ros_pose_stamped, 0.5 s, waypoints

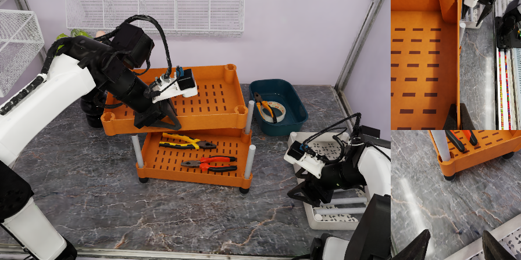R 195 -269 107, 32 55 -77, 87 -50 -1, 63. L 236 37 285, 4 -65 -76, -100 -6 1, 2. Camera -249 -4 768, 69 -1 -72, 0 -100 1
right_pose: {position: {x: 0.1949, y: -0.2689, z: 0.1072}, orientation: {x: -0.816, y: -0.469, z: -0.292, w: 0.171}}
right_gripper: {position: 0.0635}
left_pose: {position: {x: 0.2356, y: 0.0368, z: 0.2850}, orientation: {x: 0.683, y: -0.642, z: 0.252, w: 0.241}}
left_gripper: {position: 0.0019}

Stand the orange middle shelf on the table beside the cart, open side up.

right_gripper: {position: 0.0636}
left_pose: {position: {x: 0.2168, y: 0.1773, z: 0.2961}, orientation: {x: 0.851, y: -0.389, z: 0.324, w: 0.141}}
left_gripper: {position: 0.0000}
